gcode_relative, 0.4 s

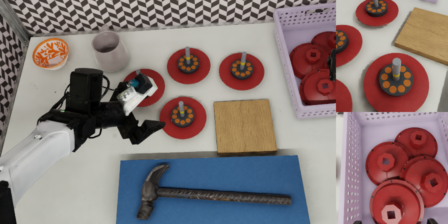R 478 -318 183, 69 2 -72, 3 -100 0, 54. L 374 123 133, 40 -71 -58, -87 -50 1, 90. Camera -3 -6 847, 46 11 -88, 6 -99 -10

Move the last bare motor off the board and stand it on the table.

M2
